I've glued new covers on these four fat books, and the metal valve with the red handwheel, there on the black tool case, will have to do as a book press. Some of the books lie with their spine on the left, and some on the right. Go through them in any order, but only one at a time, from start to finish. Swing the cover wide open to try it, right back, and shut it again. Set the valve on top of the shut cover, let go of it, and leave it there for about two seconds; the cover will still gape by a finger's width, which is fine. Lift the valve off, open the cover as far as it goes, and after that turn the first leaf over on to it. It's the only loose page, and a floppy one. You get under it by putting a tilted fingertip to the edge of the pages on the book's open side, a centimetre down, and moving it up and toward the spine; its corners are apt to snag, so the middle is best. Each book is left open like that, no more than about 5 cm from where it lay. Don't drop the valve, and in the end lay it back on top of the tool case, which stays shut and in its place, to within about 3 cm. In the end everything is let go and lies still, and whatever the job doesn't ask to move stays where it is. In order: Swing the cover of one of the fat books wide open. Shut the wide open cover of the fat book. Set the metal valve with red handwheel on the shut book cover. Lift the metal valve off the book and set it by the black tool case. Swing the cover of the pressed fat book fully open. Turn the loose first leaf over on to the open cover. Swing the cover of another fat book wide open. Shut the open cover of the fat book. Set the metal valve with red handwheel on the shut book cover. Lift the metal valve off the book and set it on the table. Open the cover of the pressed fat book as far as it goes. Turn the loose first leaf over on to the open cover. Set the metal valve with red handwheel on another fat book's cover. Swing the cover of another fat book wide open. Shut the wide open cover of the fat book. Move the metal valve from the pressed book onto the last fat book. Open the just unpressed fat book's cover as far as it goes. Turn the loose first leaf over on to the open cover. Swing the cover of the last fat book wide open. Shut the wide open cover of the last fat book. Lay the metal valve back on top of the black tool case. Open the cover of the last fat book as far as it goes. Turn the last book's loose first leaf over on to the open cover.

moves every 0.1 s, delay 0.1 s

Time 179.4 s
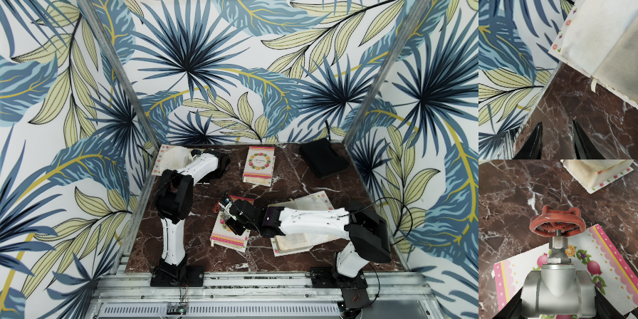C550 R486688335447572545560494580058 L432681379415549521552568552031

R505522501
R505519502
R504517502
R504516502
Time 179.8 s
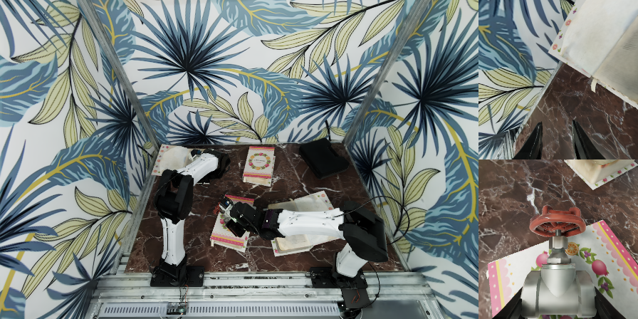C550 R486692335446572545559494580058 L432681379415549521552568552031

R505518502
R506517502
R506515502
R506512501
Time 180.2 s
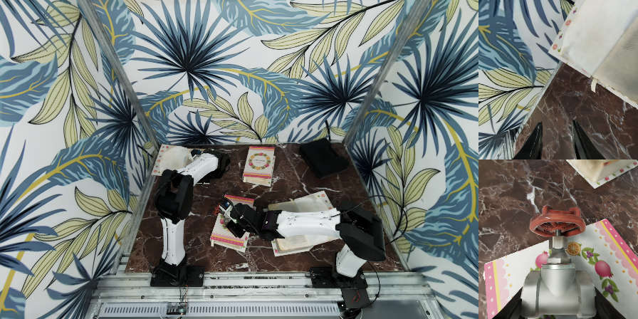C550 R486694335446571545559495580058 L432681379415549521552568552031

R505510501
R505510501
R506511500
R506510500
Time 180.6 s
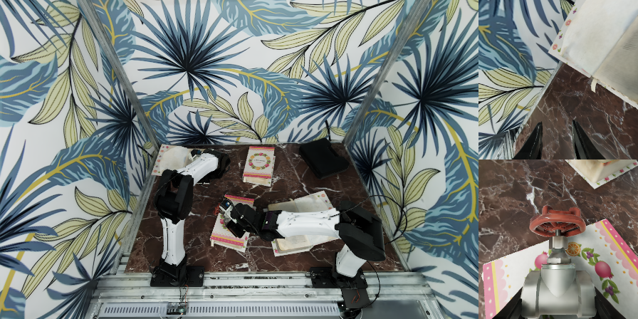C550 R486695335446571545559494580058 L432681379415549521552568552031

R504507500
R501502501
hold
hold
